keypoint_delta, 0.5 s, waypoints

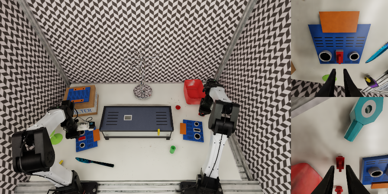R 372 856 562, 0 100 3, -33 3 -94, 28. L -396 822 385, -3 100 0, 29 1 -96, 16. Camera 889, 0 78 63, 100 1 0

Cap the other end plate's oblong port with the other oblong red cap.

R500504500498501493502500504 L500500500499500504501500496
